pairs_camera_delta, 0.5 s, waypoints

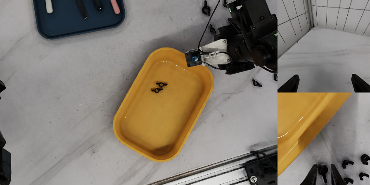R 188 -101 766, -25 -8 97, -21 -97 -13, 26. L -388 -30 689, -56 -70 44, 79 -61 5, 91. Camera 772, -1 -15 -99

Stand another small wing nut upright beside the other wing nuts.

R: position x=-58 y=+24 z=-81 rotation rx=-0.9 ry=-0.4 rz=-2.4 grip=+1 | L: rotation rx=+0.1 ry=+0.0 rz=+0.0 grip=+1
